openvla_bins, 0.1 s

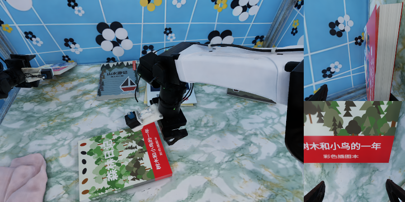R 41 82 551, -4 68 73, -28 -71 64, 93. L -451 -134 712, 11 -48 87, 0 88 48, 75. Camera 542, -3 -65 -76

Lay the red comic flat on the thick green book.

135 122 132 133 122 140 255 128 128 128 128 128 128 90
